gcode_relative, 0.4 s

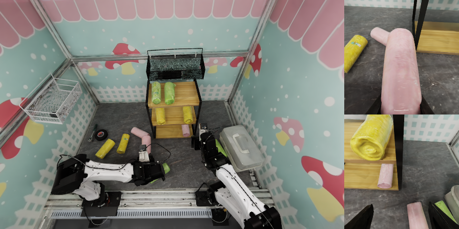R 290 -242 174, 86 7 -51, 9 -100 1, 79. L 207 71 103, 86 11 -50, 12 -99 0, 39. Camera -143 -94 893, 64 1 -77, 0 -100 -2

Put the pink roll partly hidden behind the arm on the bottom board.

T1 G91 G1 X-20.6 Y-16.9 Z-19.5 A-0.5 B4.2 C0.7 S79.5
T2 G91 G1 X-14.3 Y-38.4 Z-1.7 A0.4 B-2.0 C-1.8 S0.0
